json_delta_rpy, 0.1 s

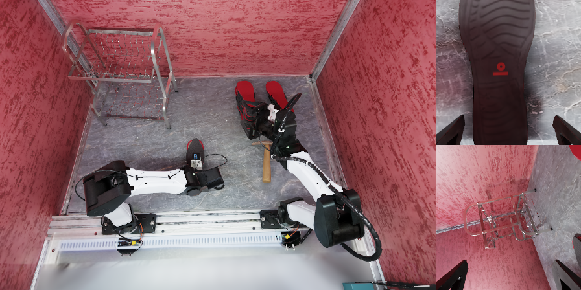R 349 -149 240, 74 64 -20, -26 -1 -97, 94. L 162 39 32, 42 -1 -91, 0 -100 1, 95. Camera -148 -24 955, 46 -2 -89, -4 -100 1

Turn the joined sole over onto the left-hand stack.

{"right": {"grip": 1.00}, "left": {"position": {"x": 0.1, "y": 0.3, "z": -0.5}, "rotation": {"roll": 0.1, "pitch": 0.1, "yaw": 0.1}, "grip": 1.00}}
